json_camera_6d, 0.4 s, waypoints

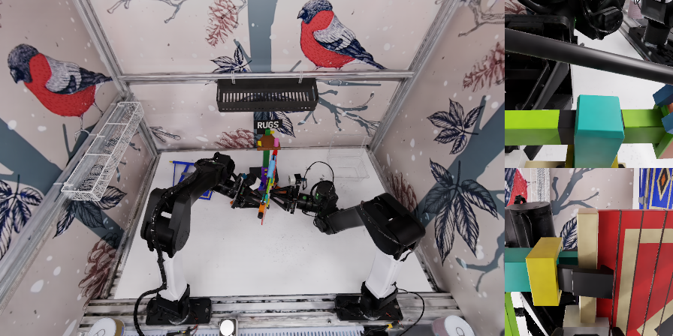R 76 98 837, -96 -21 20, 2 65 76, 25. L 28 120 801, 91 41 9, -27 72 -63, 25. Camera 876, -1 -65 -76
{"right": {"position": [0.076, 0.098, 0.837], "rotation": [0.287, -0.733, 0.617, 0.016, 0.648, 0.762], "gripper": 0.025}, "left": {"position": [0.028, 0.120, 0.801], "rotation": [0.324, -0.551, -0.769, -0.271, 0.725, -0.633], "gripper": 0.025}}

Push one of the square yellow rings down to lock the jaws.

{"right": {"position": [0.075, 0.098, 0.838], "rotation": [0.283, -0.730, 0.623, 0.025, 0.655, 0.756], "gripper": 0.000}, "left": {"position": [0.028, 0.121, 0.803], "rotation": [0.316, -0.560, -0.766, -0.271, 0.721, -0.638], "gripper": 0.038}}
